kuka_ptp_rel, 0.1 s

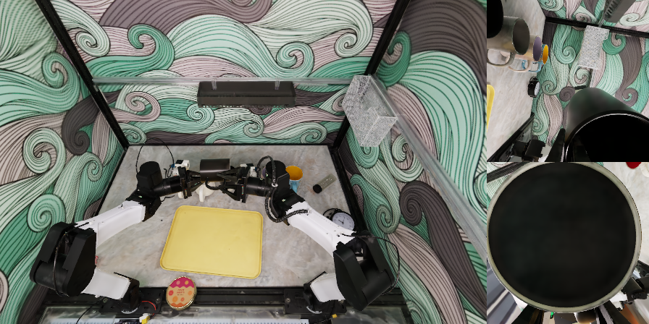R joints 30 81 51 25 -47 106, 291 3 304, 23 97 -6, -34 2 -94, 48. L joints -16 85 45 30 52 -92, 343 65 253, 36 -93 -10, 18 -3 98, 8. Camera -133 -67 898, 65 0 -76, 0 -100 0

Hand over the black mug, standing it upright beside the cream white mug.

R: PTP_REL {A1 -0.04, A2 -0.01, A3 0.06, A4 -0.19, A5 -0.15, A6 -0.02}
R: GRIP(47.7)
L: PTP_REL {A1 -0.03, A2 0.00, A3 -0.12, A4 0.28, A5 -0.07, A6 -0.02}
L: GRIP(0.0)
